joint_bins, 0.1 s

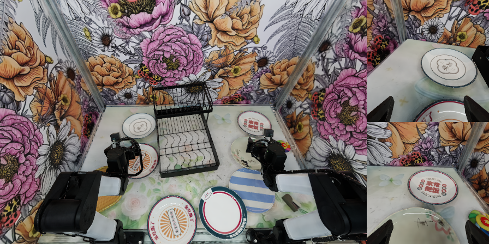R joints 4 88 22 51 12 -2, 391 -320 118, 94 -17 -28, -15 -98 9, 93. L joints 0 90 18 55 -13 -5, 382 340 109, 93 22 -28, 24 -97 3, 93. Camera -65 57 794, 65 -1 -76, -1 -100 0

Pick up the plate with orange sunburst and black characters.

128 128 128 128 128 128 255 129 122 128 109 135 131 255
